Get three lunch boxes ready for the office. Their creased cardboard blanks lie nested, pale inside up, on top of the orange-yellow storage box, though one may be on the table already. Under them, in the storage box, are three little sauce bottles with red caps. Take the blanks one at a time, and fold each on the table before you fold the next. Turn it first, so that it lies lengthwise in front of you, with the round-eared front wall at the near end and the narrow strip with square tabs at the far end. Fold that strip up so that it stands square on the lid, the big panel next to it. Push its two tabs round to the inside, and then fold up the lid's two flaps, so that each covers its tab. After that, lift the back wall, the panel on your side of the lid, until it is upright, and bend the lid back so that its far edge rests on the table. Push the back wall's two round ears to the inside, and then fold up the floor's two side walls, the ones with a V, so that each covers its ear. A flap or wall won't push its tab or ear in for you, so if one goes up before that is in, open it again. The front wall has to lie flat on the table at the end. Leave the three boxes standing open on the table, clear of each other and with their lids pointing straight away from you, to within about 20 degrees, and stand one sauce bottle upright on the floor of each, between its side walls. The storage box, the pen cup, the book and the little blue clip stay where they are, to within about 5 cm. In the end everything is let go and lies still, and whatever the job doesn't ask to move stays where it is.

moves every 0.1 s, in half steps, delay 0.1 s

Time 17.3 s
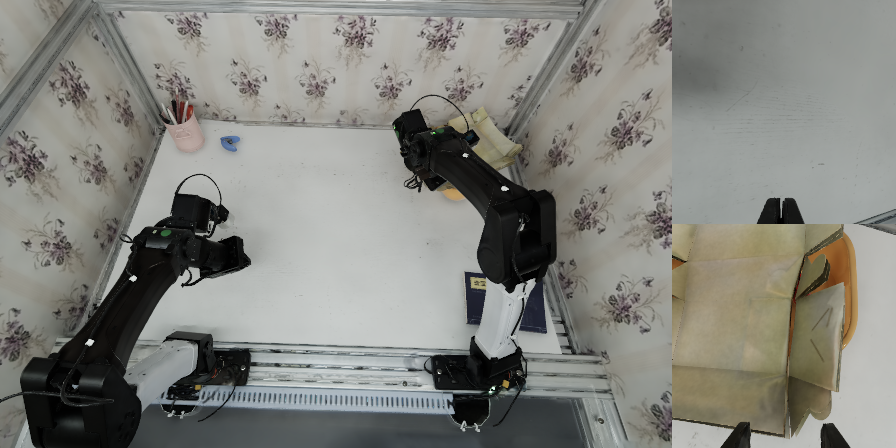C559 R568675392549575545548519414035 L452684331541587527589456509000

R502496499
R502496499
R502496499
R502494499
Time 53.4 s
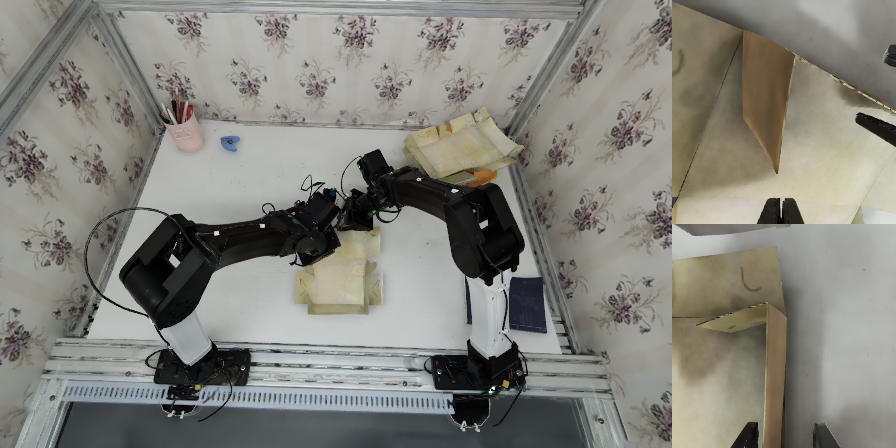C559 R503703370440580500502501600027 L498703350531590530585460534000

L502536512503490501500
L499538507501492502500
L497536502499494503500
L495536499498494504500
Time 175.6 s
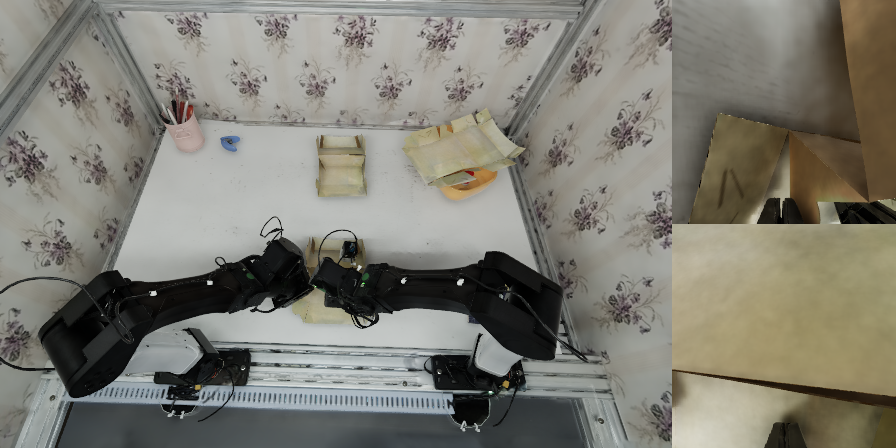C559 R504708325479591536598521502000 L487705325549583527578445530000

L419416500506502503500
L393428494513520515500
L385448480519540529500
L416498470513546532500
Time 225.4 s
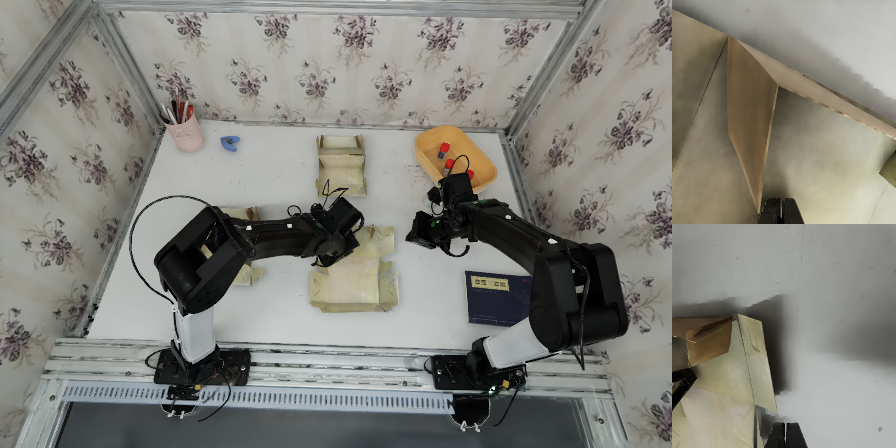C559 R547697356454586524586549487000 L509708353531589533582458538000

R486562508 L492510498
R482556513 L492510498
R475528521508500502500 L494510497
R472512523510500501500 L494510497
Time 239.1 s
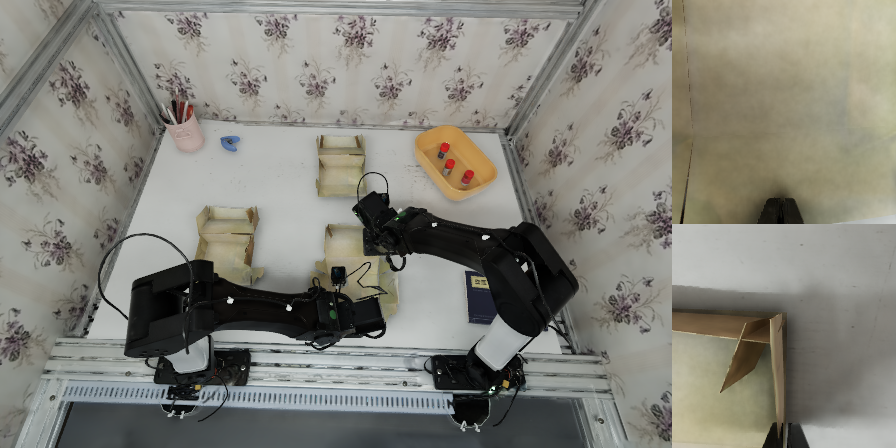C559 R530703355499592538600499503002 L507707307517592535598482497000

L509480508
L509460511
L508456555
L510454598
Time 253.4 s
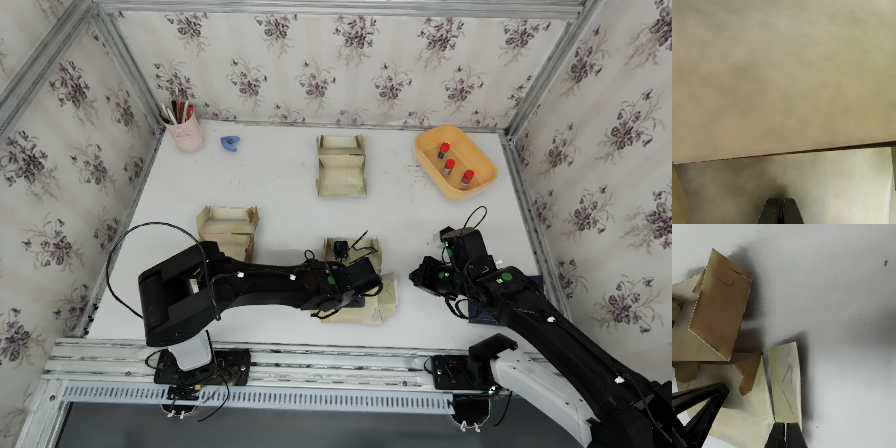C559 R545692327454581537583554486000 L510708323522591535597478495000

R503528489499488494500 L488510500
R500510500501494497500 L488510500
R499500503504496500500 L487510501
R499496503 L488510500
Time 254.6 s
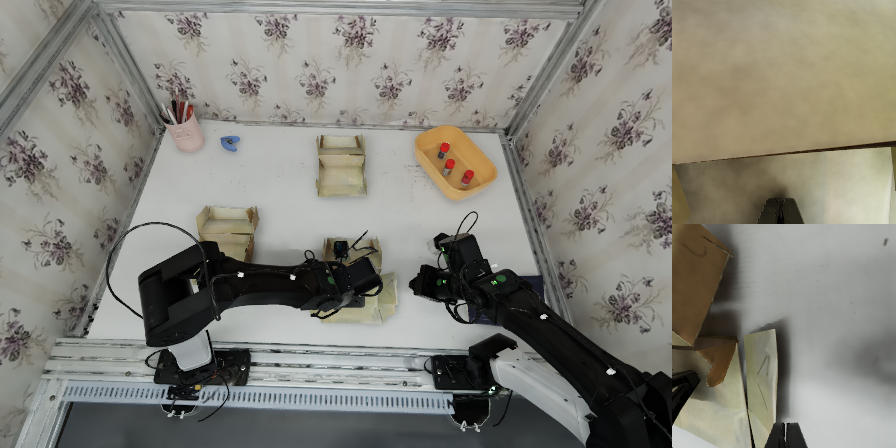C559 R546697325455583533586550492000 L510708323522591535597478495000

R484548509498498501500 L488510500
R478562510 L488510500
R477558516 L488510500
R474532519505502504500 L487510501
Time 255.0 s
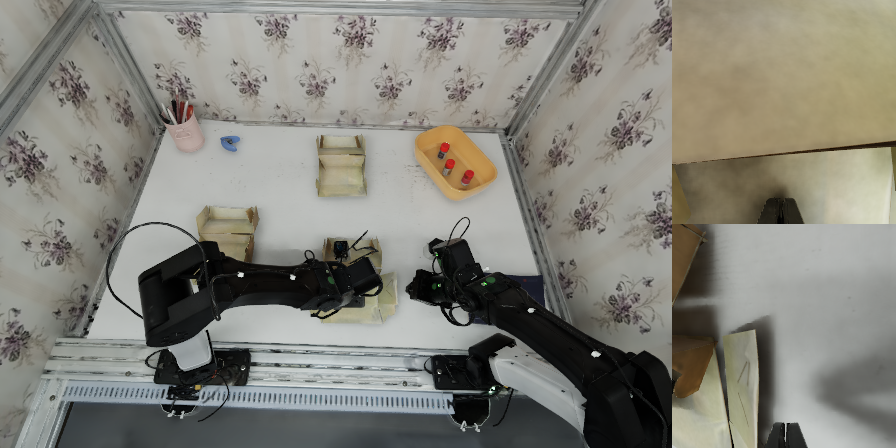C559 R545705324456585529587548492000 L510708323522591535597478495000

R472510523509504504500 L488510500
R468496516509504504500 L488510500
R471496505505506501500 L487510501
R475490500503508501500 L487510501
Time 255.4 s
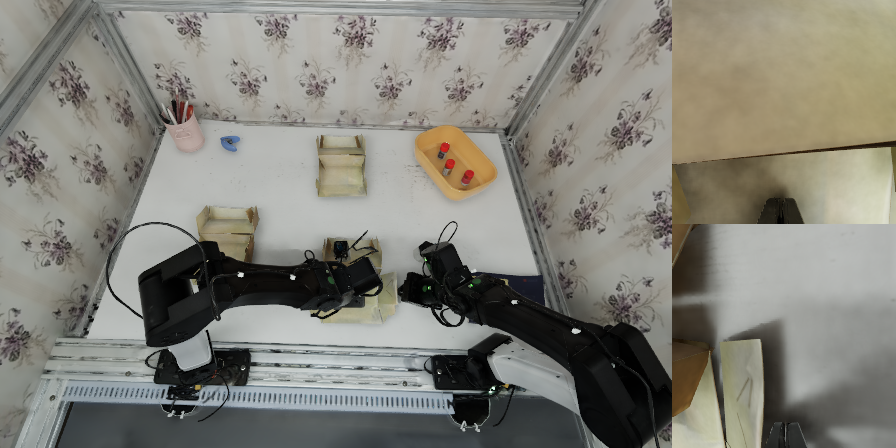C559 R540708325453584529586550495000 L510708323522591535597478495000

R477486499500508500500 L488510500
R476476502500508500500 L488510500
R472466507501506502500 L488510500
R472462511501508502500 L488510500
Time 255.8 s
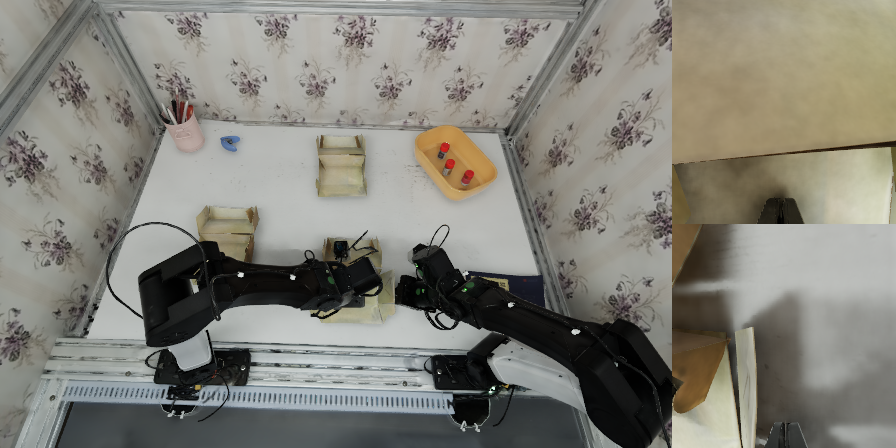C559 R536707323454584529587550495000 L510708323522591535597478495000

R474466510500508500500 L488510500
R479476507499508498500 L488510500
R481484506498508497500 L488510500
R482492505498508497500 L488510500
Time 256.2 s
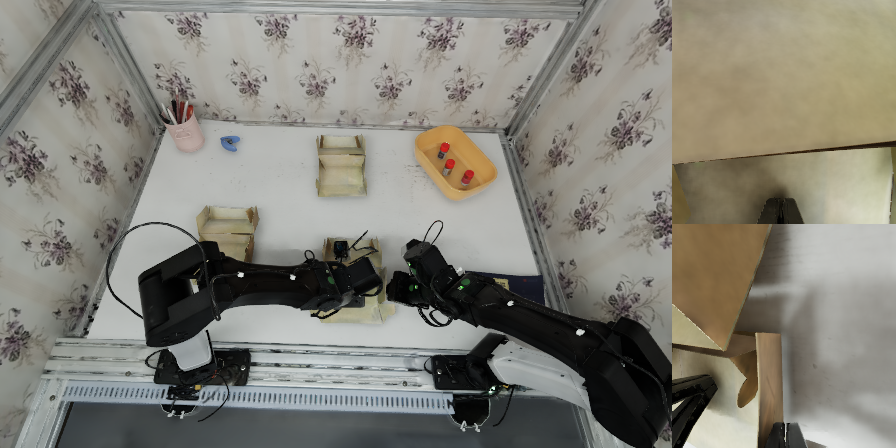C559 R531703324452582530585552495000 L510708323522591535597478495000

R481492506498508497500 L488510500
R486492508500508496500 L488510500
R491490512501508497500 L488510500
R512478514501506497500 L490484503
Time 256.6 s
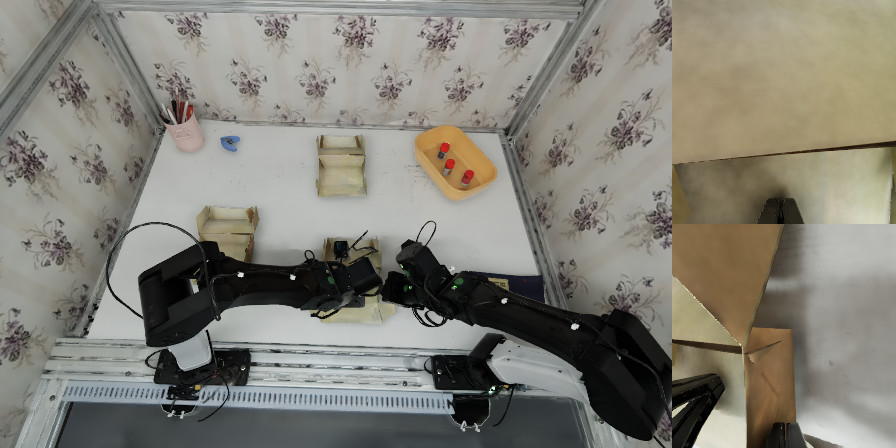C559 R529703323453583530586551494000 L510708323522591535597478495000

R531468514501506497500 L493456508
R541440507501504497525 L483424507
R543418499502502499525 L478392506
R525426483501498481528 L444388499
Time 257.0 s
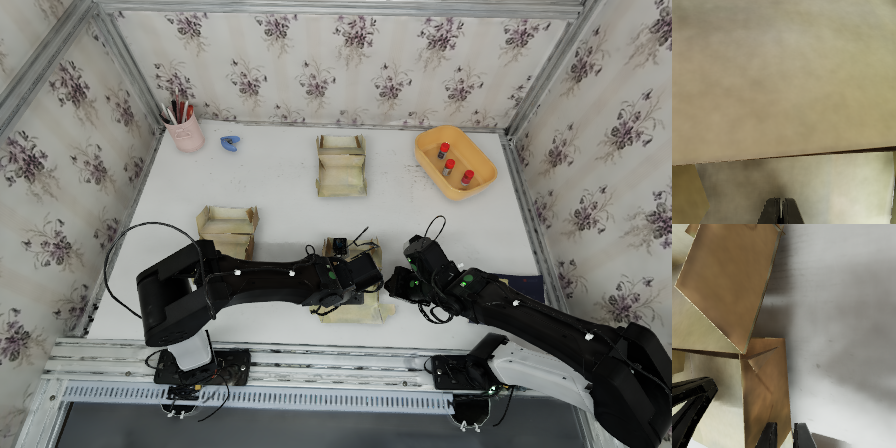C559 R533697325454582533586551492016 L508704324519592535598481496000

R512446472500496463512 L411398493
R497480467499494445506 L378430489496498493500
R496500472501500437500 L366456482490498487500
R497514483506506434500 L375488479484494468500
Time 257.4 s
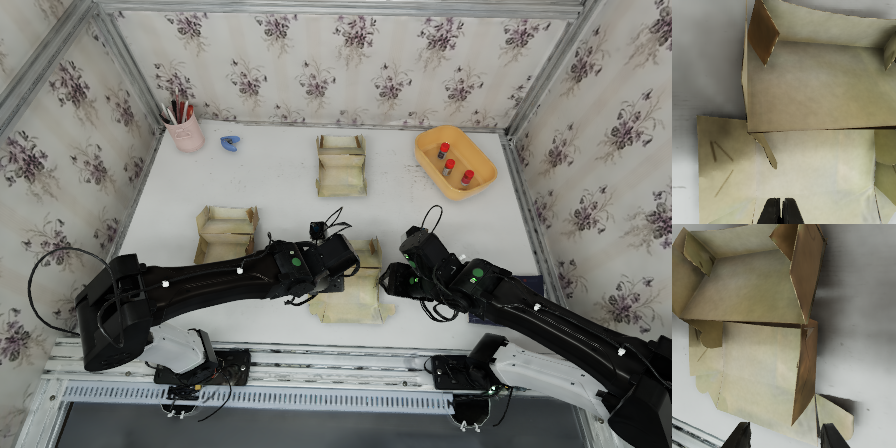C559 R530686322460586532591541502035 L494689326521590538597477499000

R500514491513510433500 L397506480481494446500
R506514506514512448500 L446526482485498449500
R513520518513514463500 L496530489492506454500
R523520524511514475500 L540516493498514464500
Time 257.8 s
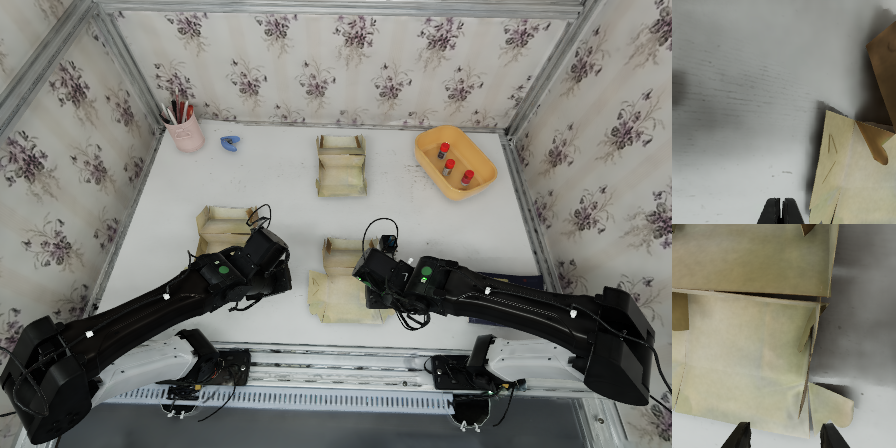C559 R526691318485593533599514506035 L472694324531589534592463513000

R519516521510510485500 L545504502502512471500
R514508517508508491500 L540486510506508478500
R512504514507508492500 L534478511508506482500
R513504511504506491500 L527478507505506485500
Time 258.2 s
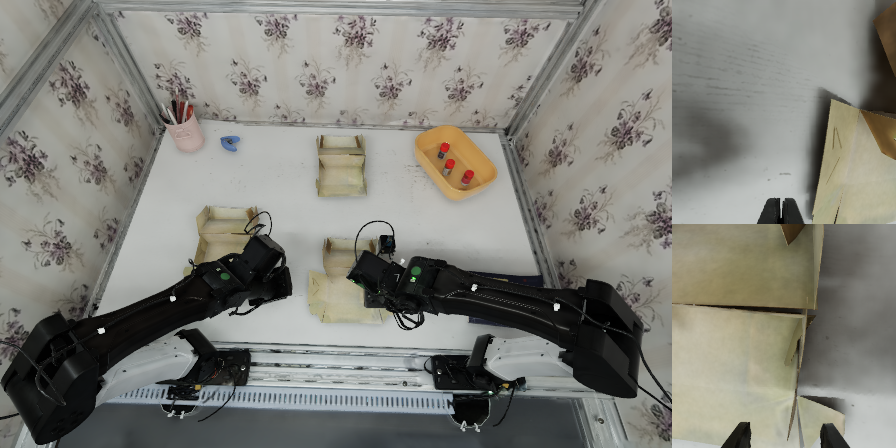C559 R526693320490593536600509504035 L475699323539587531589456510000

R515504510504506491500 L523480503504506486500
R514504508505506493500 L519482501503506489500
R514502508505506493500 L519482501503504489500
R513504506503506494500 L514484501502504492500
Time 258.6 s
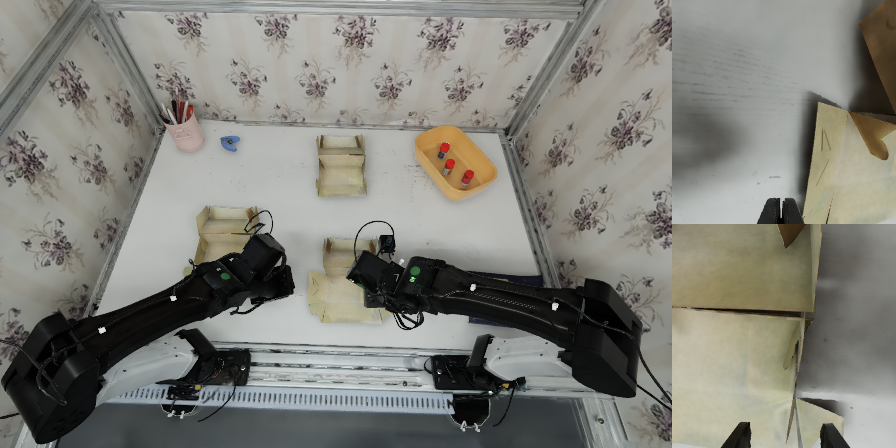C559 R527693321491593537600508503035 L476698323541586531589455509000

R509504504501504495500 L512486500502502492500
R507502501 L508490502
R506500499 L505492501
R503500498
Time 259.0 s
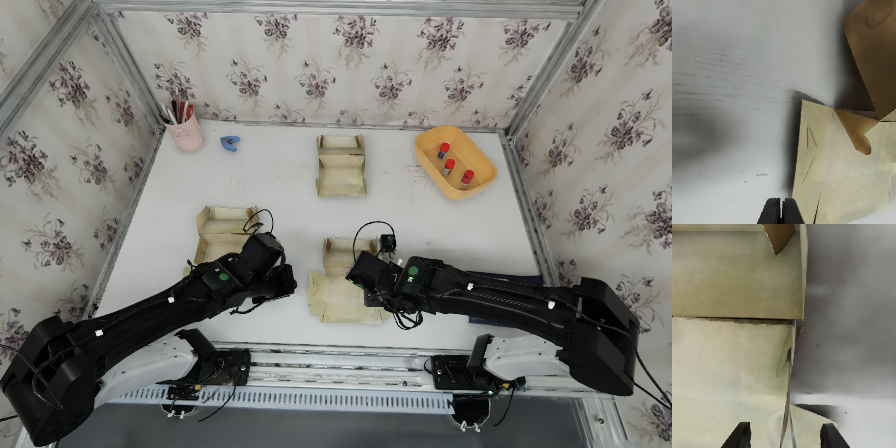C559 R528693321494592538600506502035 L477696323544584531587451508000

hold
hold
hold
hold
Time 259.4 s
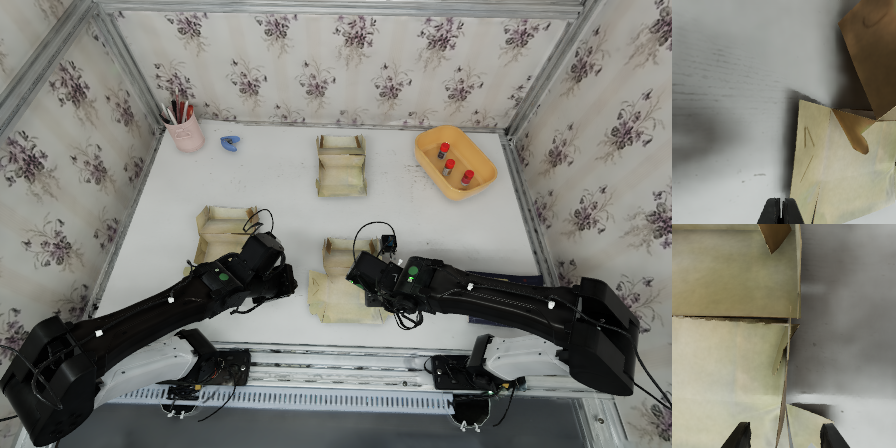C559 R528693321495592538600505501035 L478696323545584531587451508000

R498508504 L508518509
R498516508 L513538518500502500500
R496530514 L517552522
R496542518500502500500 L517554518
R494538517501500502495 L521540516
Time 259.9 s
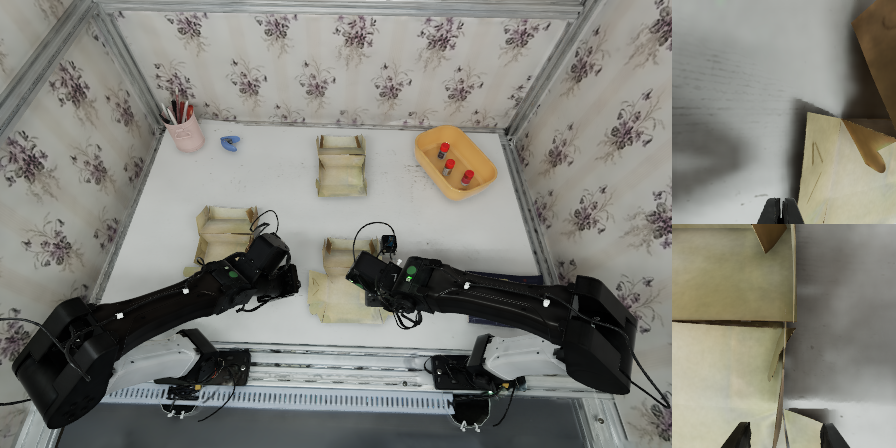C559 R529696322496593537600504500035 L479702325544585529587452508000

R489530518502500503495 L523530512
R488518516503498505500 L516520507
R487514514501498506500 L510512501
R492510509500498504495 L502508499
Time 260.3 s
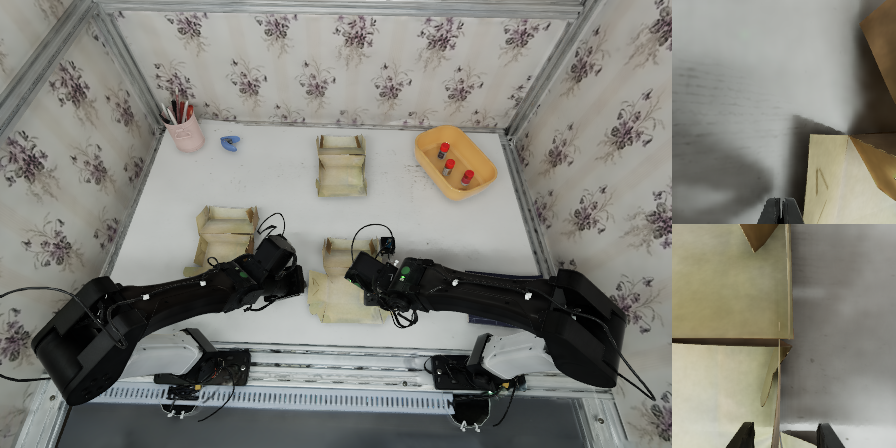C559 R529700324497593537600503499031 L482706327546584530587451506000

R492506507500496504495 L498510497
R493506504499496503492 L495512496
R494506501499496503492 L494514494
R496506500499498503492 L494512494
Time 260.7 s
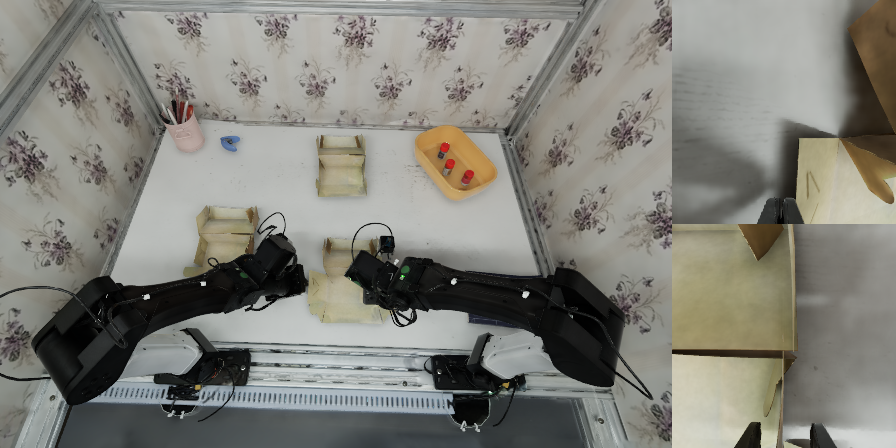C559 R528701325497592538600504499022 L483705327547583531586449506000

R496506500499498503492 L494510497
R496504500499498503492 L497504499
R496502500498498501495
hold
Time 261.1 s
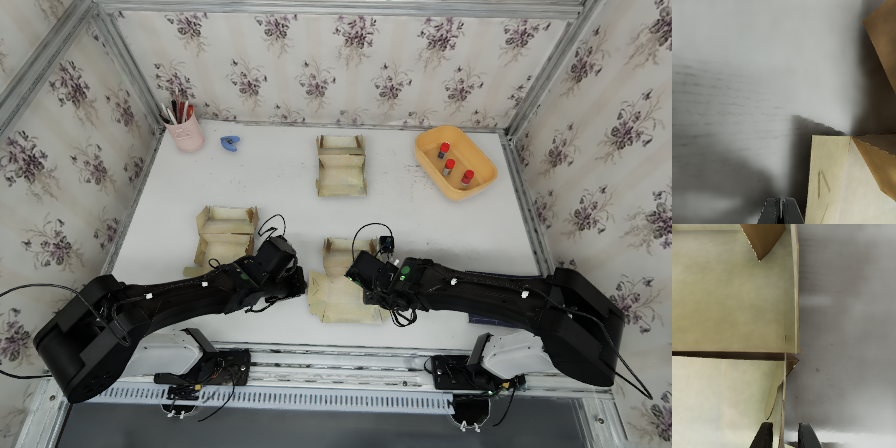C559 R528701325496592538600505500012 L482707327545584531587451507000

hold
hold
hold
hold
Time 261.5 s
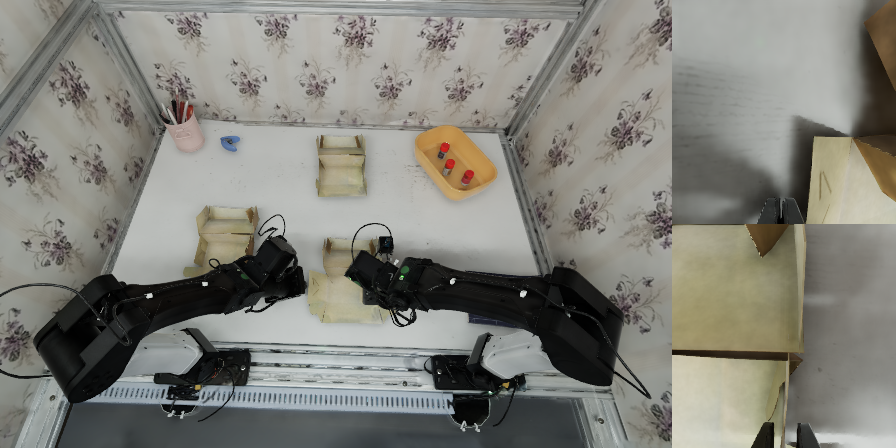C559 R528702325496593537600505500011 L482707327545584531587451507000

hold
R498498501501500502495
R500498500501500502495
R500498500501500502495
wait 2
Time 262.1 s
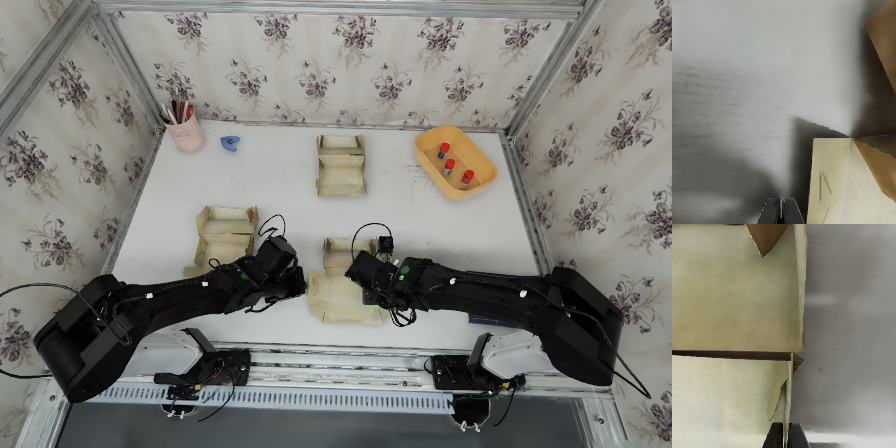C559 R528702325495593537600505500002 L482707327545584531587451507000

hold
R500498500501500502506 L508498491
L517498481
L524490482
L524484486
L523474496
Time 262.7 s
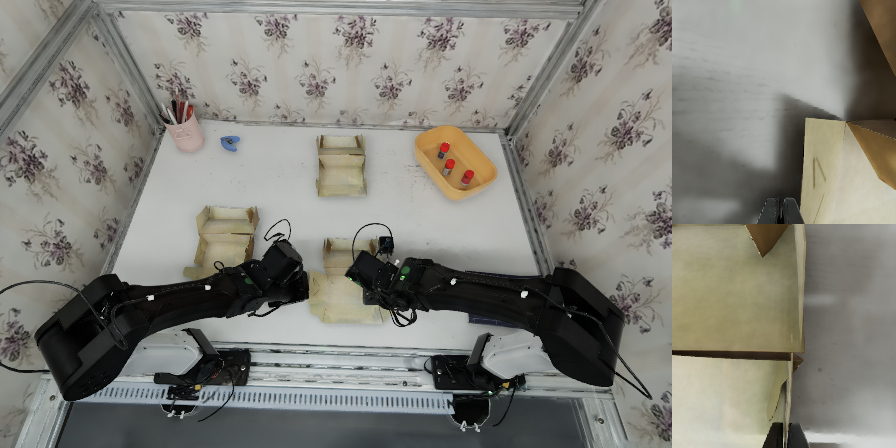C559 R528702325495593538600505500002 L485707324545584530587452505000

L527464503
L527462507
L526466506
L520478503
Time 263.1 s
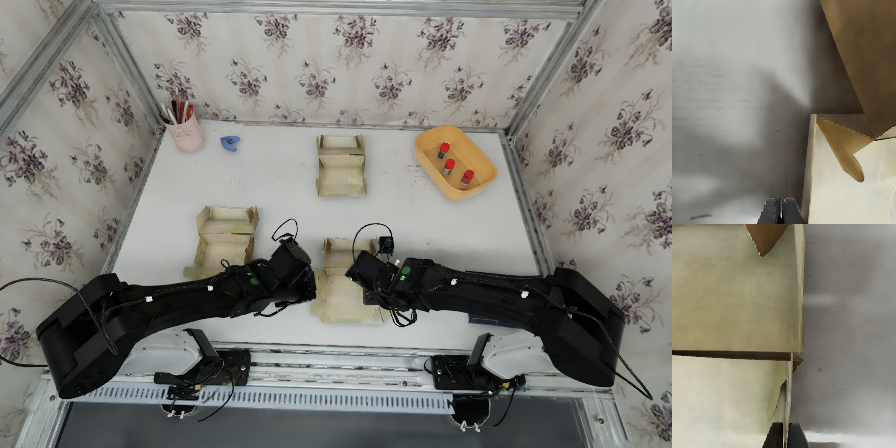C559 R528701325495592538600505500002 L489703323546583530587450505000

L517488502
L510494501498496504500
L504496502
L500494504
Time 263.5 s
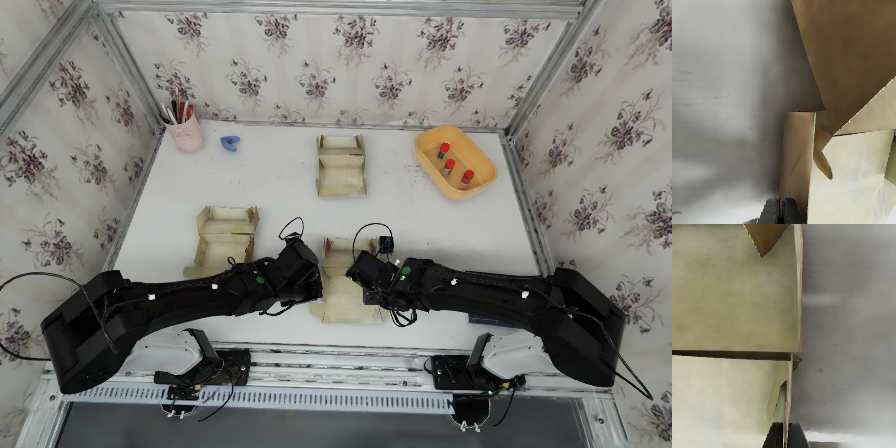C559 R528701325495592538600505500002 L492702323546584530587450506000

L500494504
L500494504
L499494503
L508496502
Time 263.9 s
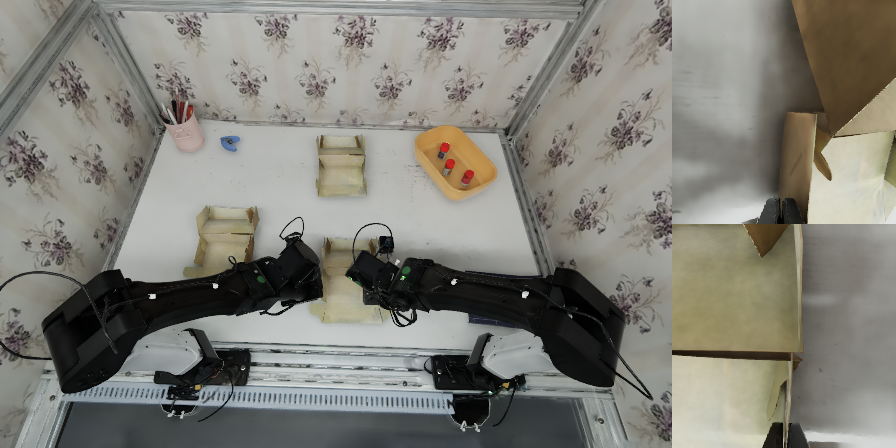C559 R528701325495592538600505500002 L492701323545584530587451507000

L517498502
L516500500
L510500501
L487486505
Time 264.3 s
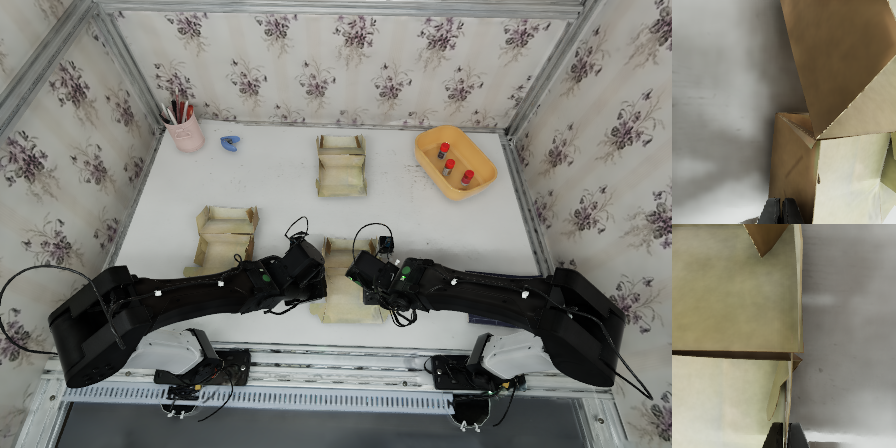C559 R528701325495592538600505500002 L494701323544584530587452507000

L468474509
L439454518500500500500
L416440527499502503500
L404436525497506506500
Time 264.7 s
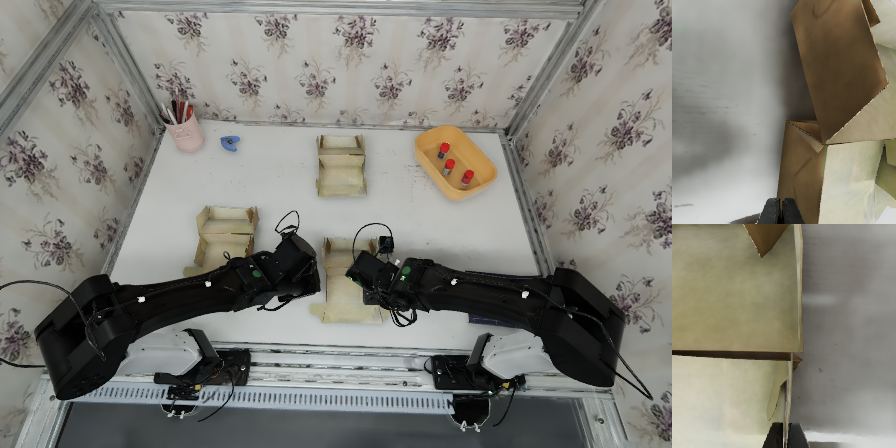C559 R528701325495592538600505500002 L489697326544584533586451510000

L403440516493512508500
L419456503490516510500
L435470491490518510500
L458484483491518508500
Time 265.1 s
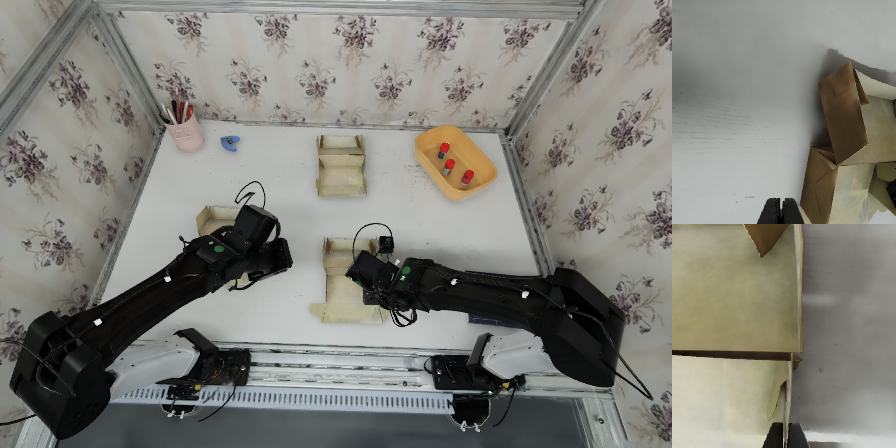C559 R528701325495592538600505500002 L474686334540585534587453514000

L471488482493516504500
L485490486496514500500
L496490489499512498500
L502490492501510497500
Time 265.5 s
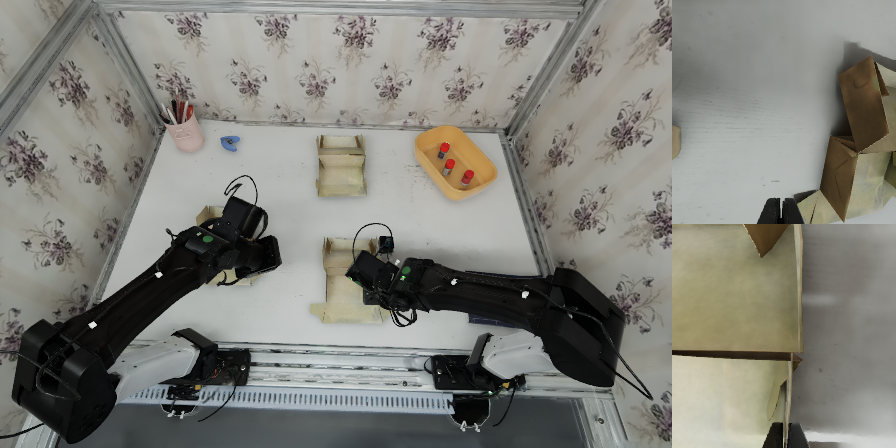C559 R528701325495592538600505500002 L469685333538588529590457512000

L504490495501508497500
L503490498502506496500
L503490498501506495500
L503494498502504496500
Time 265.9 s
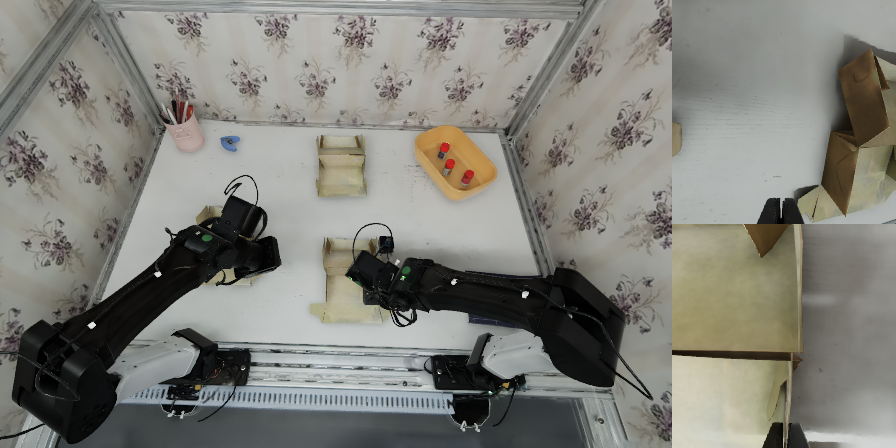C559 R528701325495592538600505500002 L469685332539588528590457510000

L502494499
hold
hold
hold
